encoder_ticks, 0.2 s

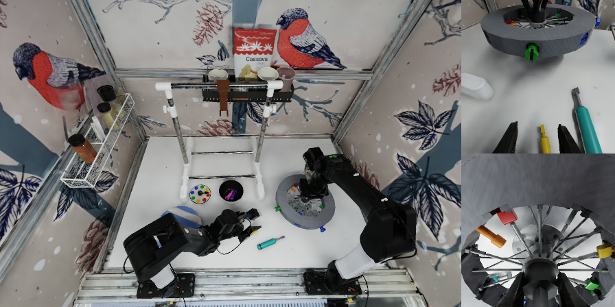R joints 12 95 78 -72 0 16, 295 -246 131, 2 2 -100, -8 -100 -2, 32. L joints -54 93 23 46 13 8, 206 -33 82, 35 -84 -40, -93 -37 -3, 38. Camera -93 87 894, 63 -2 -77, -1 -100 1
2181,3128,2940,1224,2048,2229,32,1438,3107,2312,2574,2197,2141,38

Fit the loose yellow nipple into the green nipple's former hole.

2159,3131,2943,1222,2052,2114,0,1405,3074,2253,2587,2116,2096,39
